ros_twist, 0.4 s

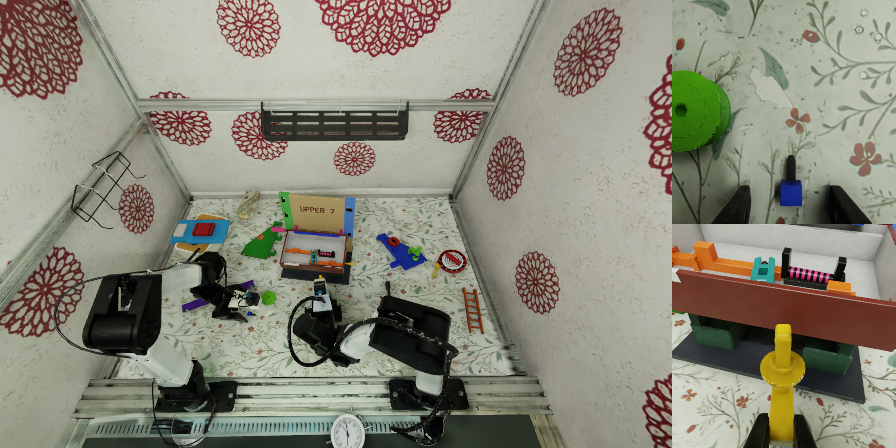R 262 -22 76, 95 8 -30, 9 -99 4, 12. L 230 221 14, -7 -49 -87, -99 15 -1, 46. Camera -130 -64 879, 64 0 -77, -1 -100 0

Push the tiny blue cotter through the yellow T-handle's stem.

right_twist: {linear: {x: 0.000, y: 0.000, z: 0.000}, angular: {x: 0.00, y: 0.00, z: 0.00}}
right_gripper: {position: 0.000}
left_twist: {linear: {x: 0.000, y: 0.000, z: 0.001}, angular: {x: 0.00, y: 0.00, z: 0.02}}
left_gripper: {position: 0.001}
